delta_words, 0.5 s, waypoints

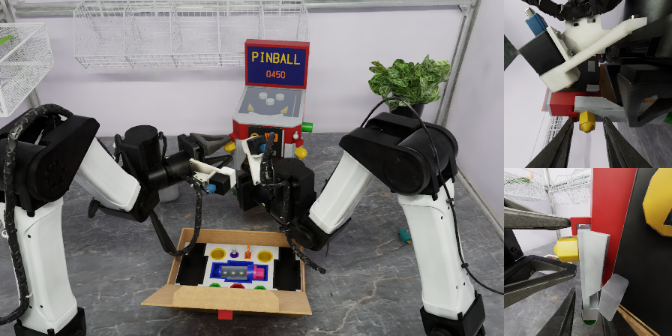R -30 548 749, -58 5 81, 81 1 59, 32. L -57 488 745, 81 0 59, 2 100 -3, 39. Camera 678, 0 58 81, 100 0 0

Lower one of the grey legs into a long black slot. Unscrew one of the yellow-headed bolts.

R right 0 ccw 1 tipright 1 close 32 L up 1 tipaway 1 close 28
